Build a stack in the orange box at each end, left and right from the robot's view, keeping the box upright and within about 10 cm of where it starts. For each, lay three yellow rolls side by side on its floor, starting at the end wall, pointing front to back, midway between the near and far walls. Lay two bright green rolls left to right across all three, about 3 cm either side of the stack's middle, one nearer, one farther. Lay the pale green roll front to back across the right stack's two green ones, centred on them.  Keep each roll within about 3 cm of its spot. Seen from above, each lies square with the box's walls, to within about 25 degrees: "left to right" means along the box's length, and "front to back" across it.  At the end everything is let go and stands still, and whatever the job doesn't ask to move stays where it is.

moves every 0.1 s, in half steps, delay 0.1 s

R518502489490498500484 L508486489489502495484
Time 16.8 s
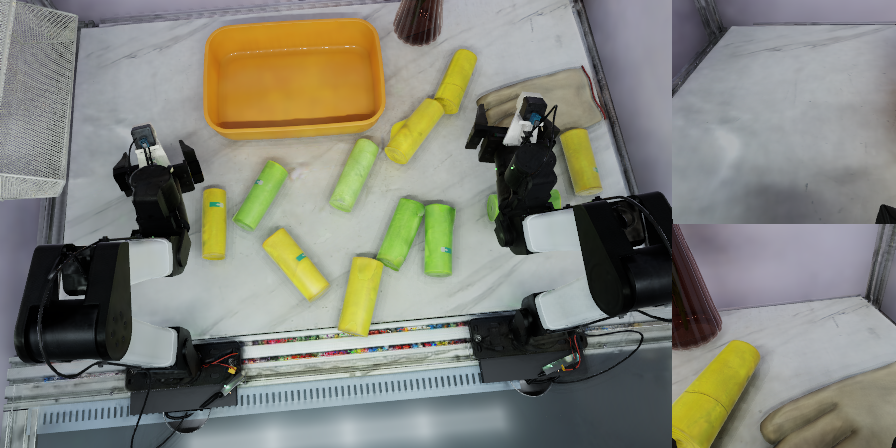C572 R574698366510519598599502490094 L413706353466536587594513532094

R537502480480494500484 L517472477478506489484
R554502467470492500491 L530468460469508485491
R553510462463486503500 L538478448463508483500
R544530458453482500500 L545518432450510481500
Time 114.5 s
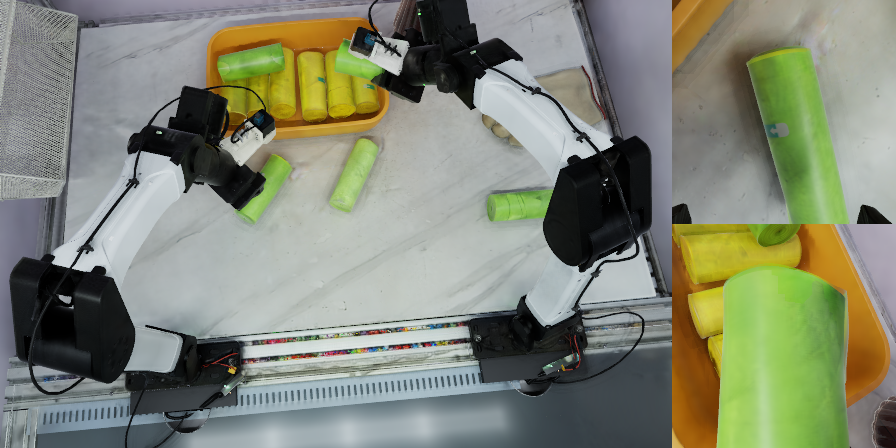C572 R514686384445571544526465590040 L456703335521595525574501432077

R459508525504456505490 L514458528529480487500
R463510520502460504490 L515458531531482485500
R462508532502460507490 L515462526529484487500
R467510518502468507490 L515456533531488488500
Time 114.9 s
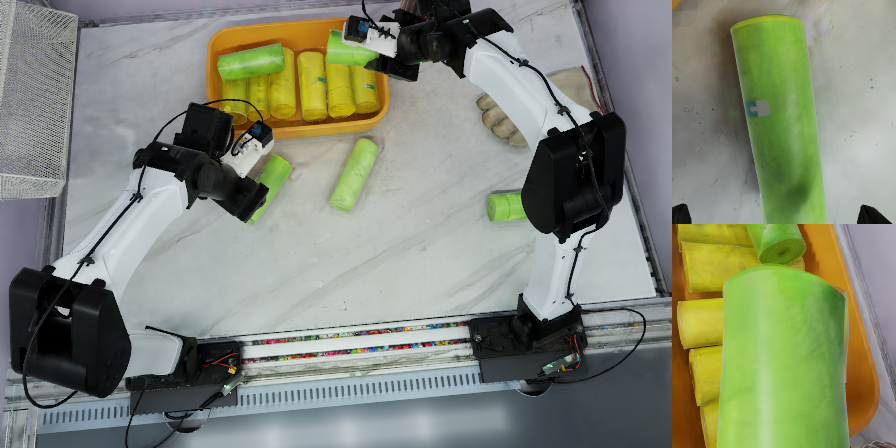C572 R510686390439570537512462592040 L456706330520595524580498440077

R475516511500472507490 L516452539533490489500
R476518505500474507490 L516452542534490488500
R473514513501474508490 L516454539531490488500
R475516511500476507490 L515454541531492488500
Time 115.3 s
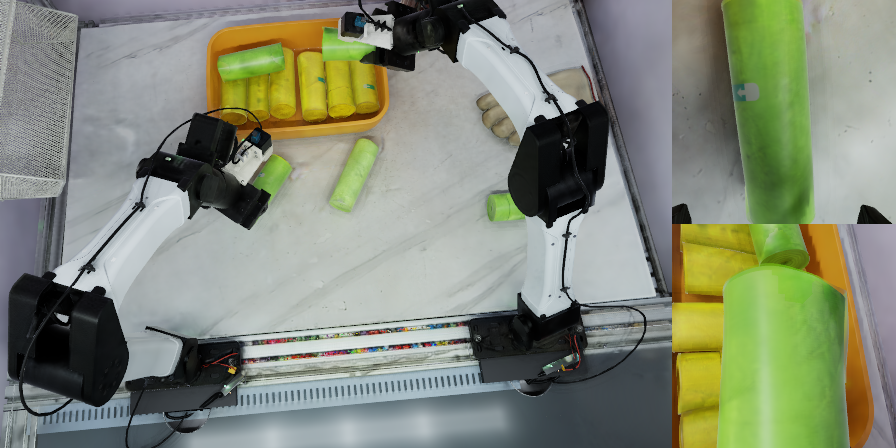C572 R509687393437570532504461592040 L456708328519595524583497444077

R477516511500478507490 L516454542533492489500
R478516509498478509490 L515454541533494489500
R477516508498478509490 L518454540533494489500
R479516505498482509490 L517450545534494488500
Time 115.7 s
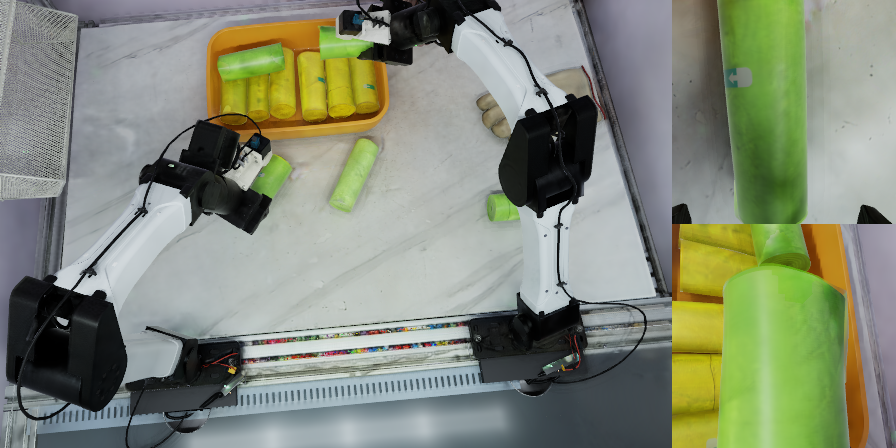C572 R507688396435570529498461592040 L456710326518595524585497447077

R481514499498484509490 L516448549534496488500
R484510495497486508490 L515446551533498489500
R484508495498488509490 L515444551533500489500
R484508498498490509490 L515444551533500489500
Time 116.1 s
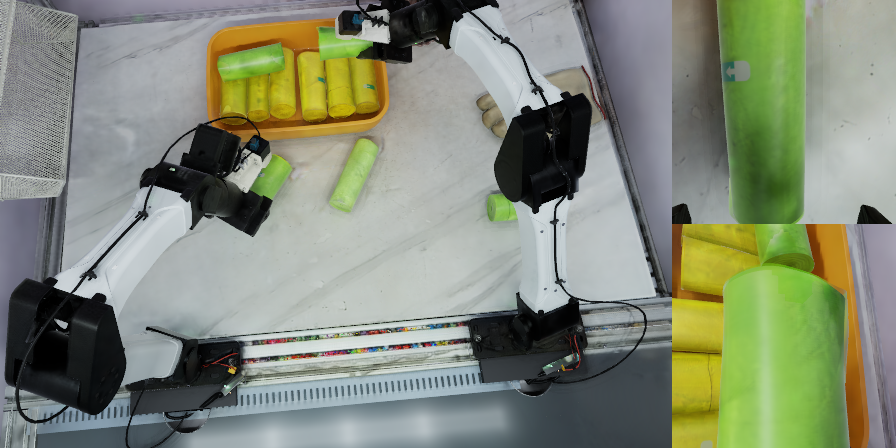C572 R507689396435571527496461592040 L456710326518595524585496448077

R485510497497490510490 L515444551533500489500
R487510498497492508490 L514450548532500491500
R490508500498494506490 L512462541525500493500
R493500502 L509476532516500495500
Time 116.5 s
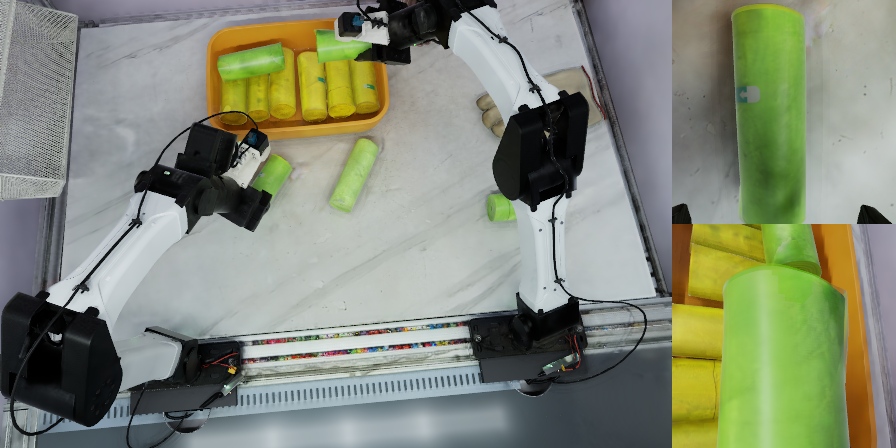C572 R506692395432570523493463593040 L457705330522591534585499448077

R495490504 L506486522510500497500
R496486505 L504490515507500498500
R499490504 L503494510
R500494503 L501496506
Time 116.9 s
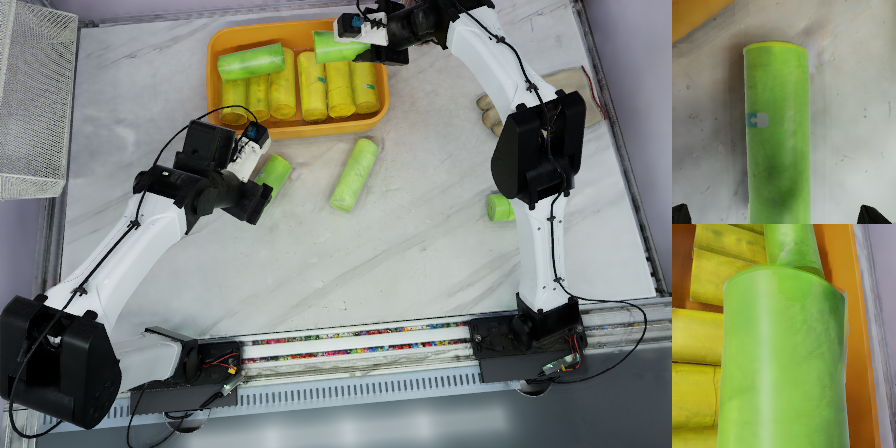C572 R505691395431568523493462592040 L458704332523590537585500448077

hold
hold
hold
L500502497
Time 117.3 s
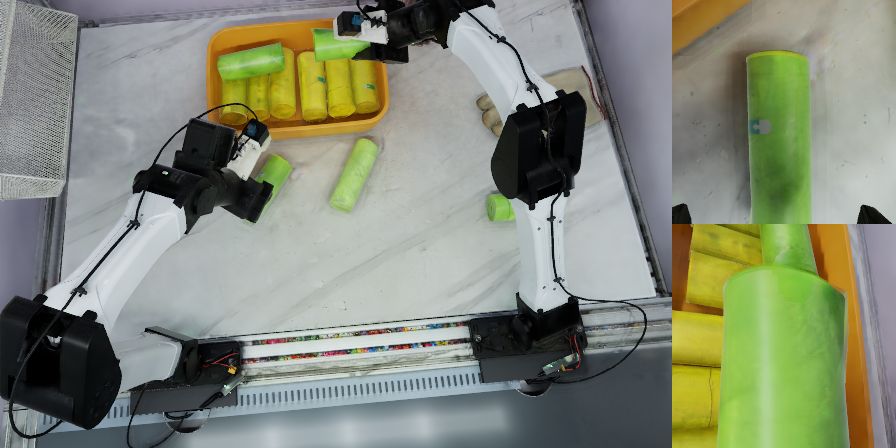C572 R505690396431568524493461592040 L458703333523590538585500448077

L500502497
L500502497
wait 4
R492518514 L509518512
R482534531 L518534526497498500500
R475556541 L522554534
R476576537 L524562538500496500500
R484584525494504498490 L518562530506494499500
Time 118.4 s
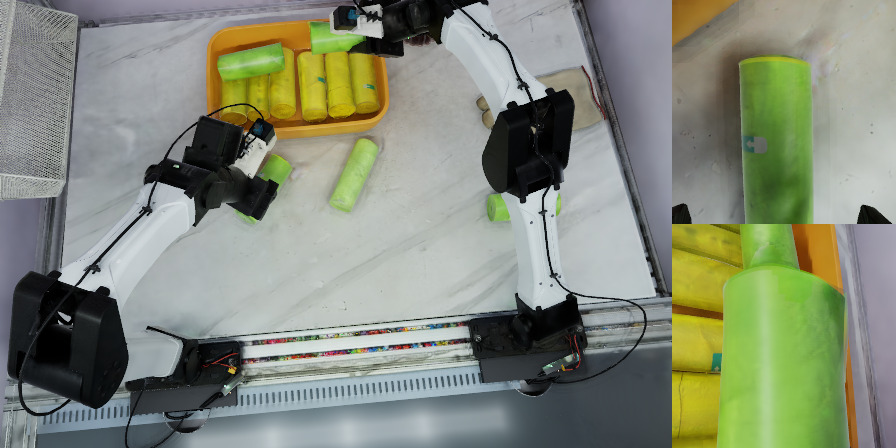C572 R503695402430567524494460591040 L461710336522591535585499448077

R485572517 L511562523506494499500
R488544513 L502552511504496501500
R488538509 L499552504
R489544505 L499548502
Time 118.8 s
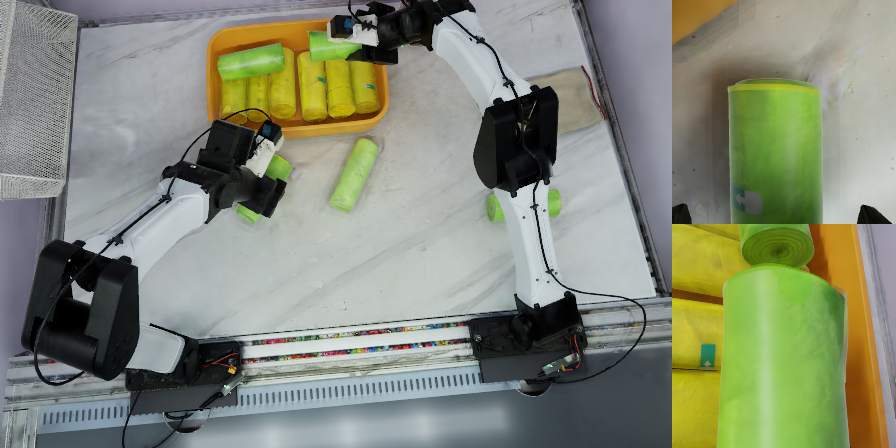C572 R502701404430567525495461592040 L462716339523590538586500449077

R493548500 L498546499
R492548497 L496544495
R494540498 L496540495
R493536500 L496538495
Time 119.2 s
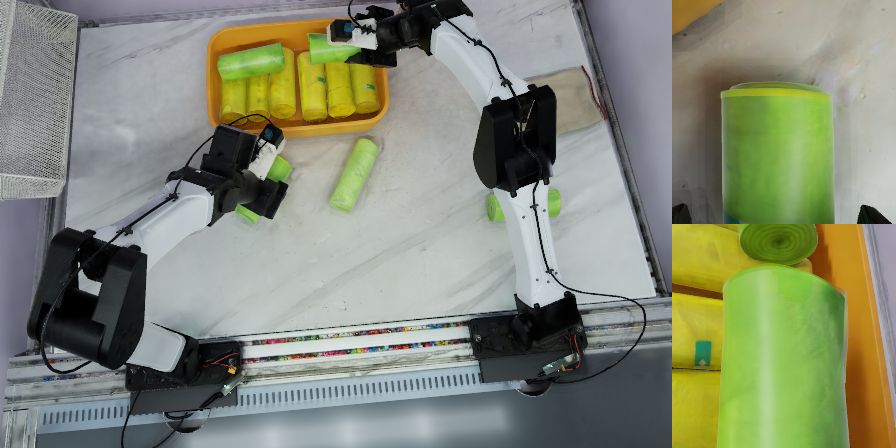C572 R502705404430567525495460592040 L462721340523589539586500449077

R492536497 L496538492
R494534495 L494532491
R494534495 L495526489
R494528495 L495516489
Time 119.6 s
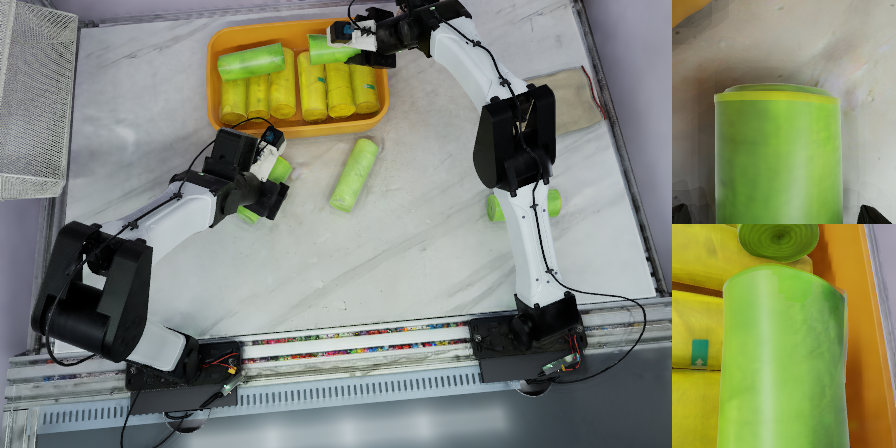C572 R502706404430567525495460592040 L463722340523589539586500449077

R494524495 L494510488
R494522495 L494506488
R494522495497500498518 L495506486495498504460
R494524495497500498518 L494506488496498502460
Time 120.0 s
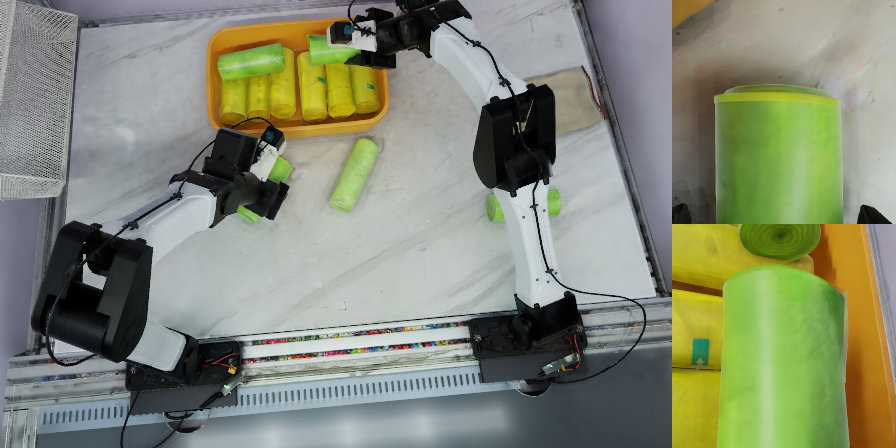C572 R502706404430567525495460591041 L462722340523589539586500449059

R494522495497500498517 L494504491498498503460
R494522495 L496504492499498502460
R494524495 L496504492499498502463
R494522495 L496504492499498502464
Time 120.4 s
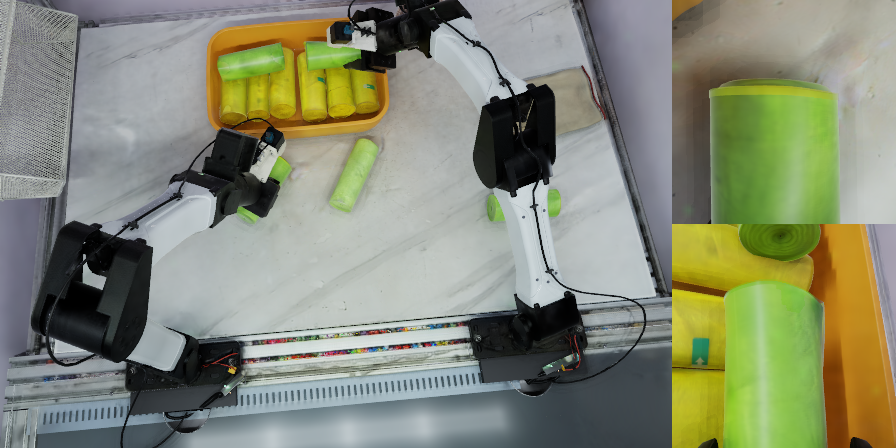C572 R502706405430567525495460591057 L462723339523589538586500449037

R494520495 L496504492499498502464
R496516495 L496504492499498502464
R500510497 L496504492
R503504500 L498504493
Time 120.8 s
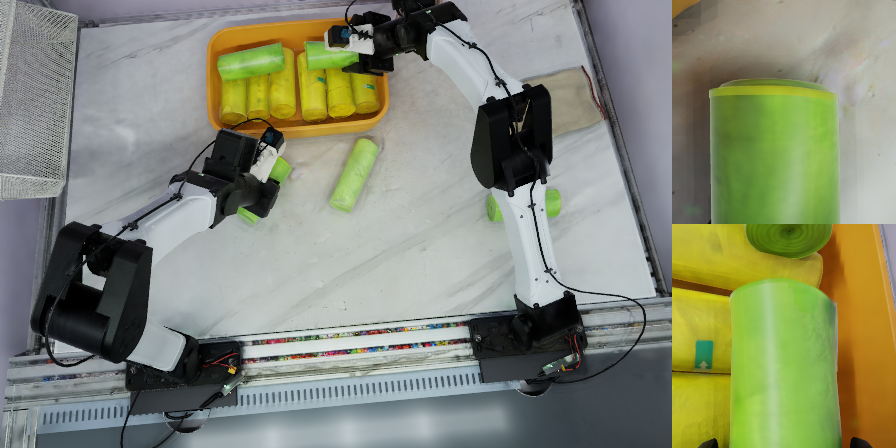C572 R501708404430568524494461592057 L462723339523589539587500450037

R503504500 L498504496
R503504500 L500504497
R503504500 L500504497
L500504497
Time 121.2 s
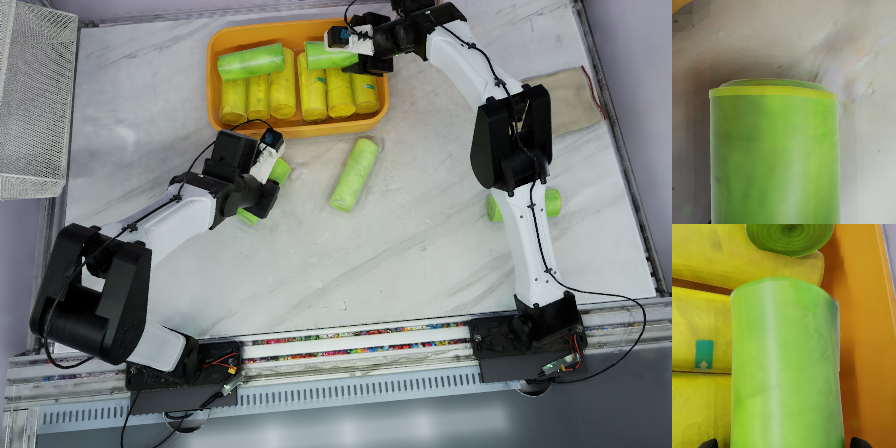C572 R501708404431568525494461592057 L462723339522589539587500450037

L500504497
L500504497
L500504497
L500504497
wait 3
R502484494502500501500 L500494497
R503470490503500502500 L500484497
R502436487509498504500 L500472497
R502398487515498506500 L500460500
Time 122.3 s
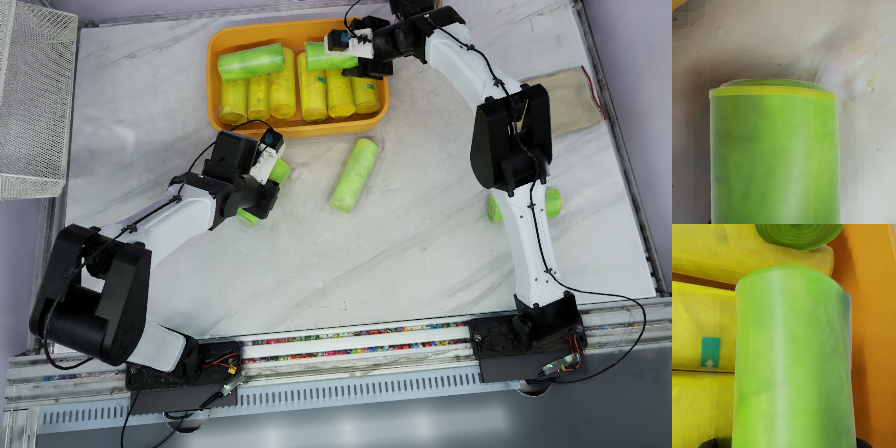C572 R501710403431568524494462592057 L462722338522590538587500450037

R504390488517498507500 L501458506
R516378482520498507520 L505442516
R529378474518498506520 L508428523507500498490
R546394464514500501511 L509416529510504497490
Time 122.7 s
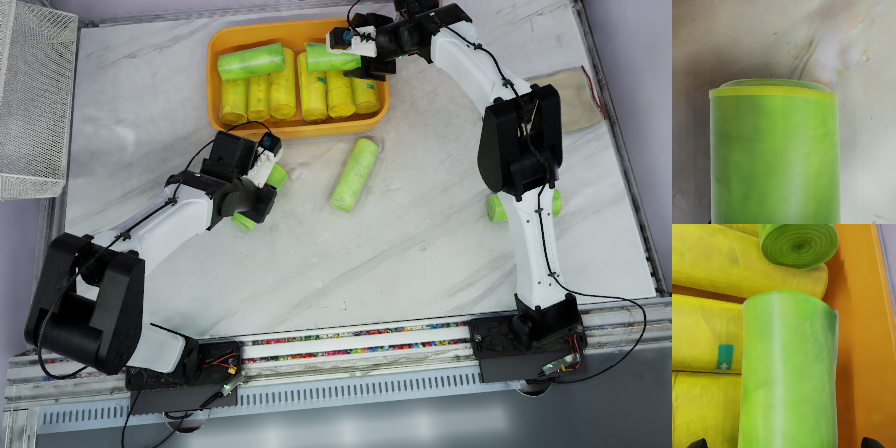C572 R502703399430567525494461592077 L461720335520592533587499450037

R555410459511500495500 L509414529512508497490
R566430454506502492500 L507422525511516498490
R570444452503504490500 L505428524510522500490
R568454448501504488500 L507430525508526499490
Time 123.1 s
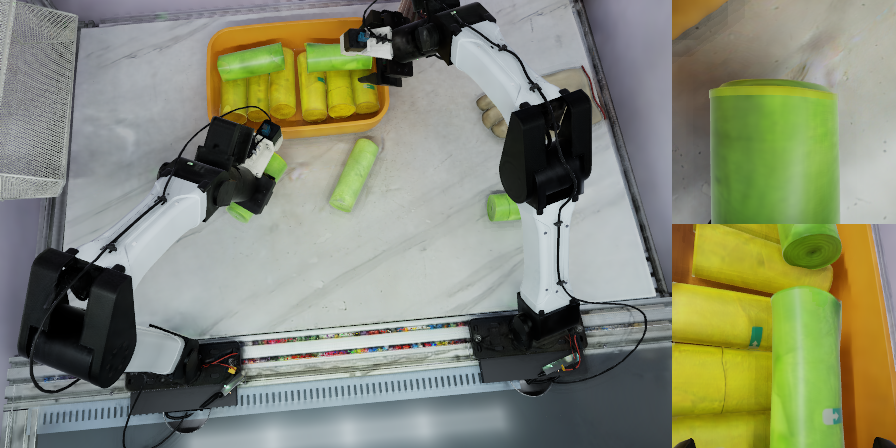C572 R511697392433570525495462592077 L462711337521592534584501446037

R567456445501504488500 L506428529511528498490
R567456445501502488500 L502428531511528498490
R569456447502502487500 L504432532511530498490
R569456447502502487500 L502436534510530497490
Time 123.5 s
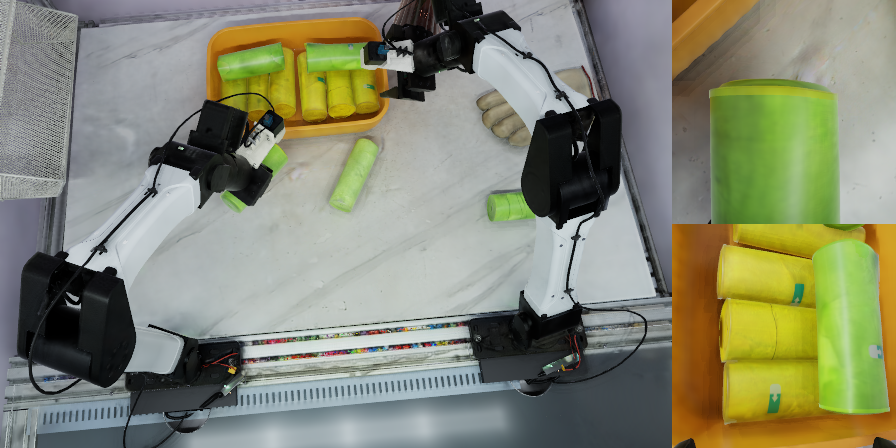C572 R521697384438575523495467594077 L461704339523591533577503437037

R570458445501502486500 L504442535510530497490
R570462442499502487500 L503452537507530498490
R571464440498500486500 L503460537506528499490
R571468438498500486500 L503462540507528498490
